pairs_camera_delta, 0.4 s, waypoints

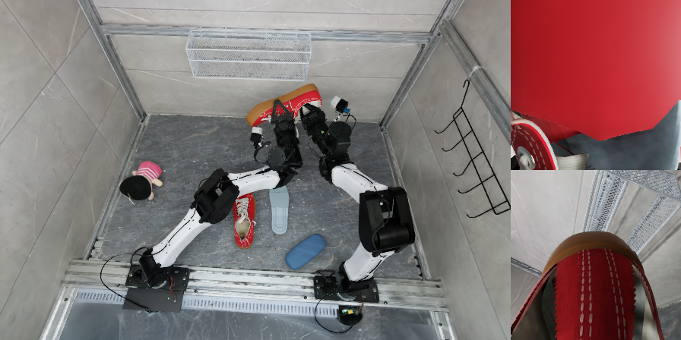R 151 -211 859, -44 -84 32, 25 22 94, 8. L 78 -201 878, -23 -95 19, -20 -15 -97, 86. Camera 938, 0 -56 -83

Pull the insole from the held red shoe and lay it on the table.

R: position x=-3 y=+3 z=-13 rotation rx=+4.0 ry=-1.7 rz=-1.4 grip=-2 | L: position x=-1 y=-2 z=+0 rotation rx=+0.2 ry=+0.0 rz=+0.3 grip=-41
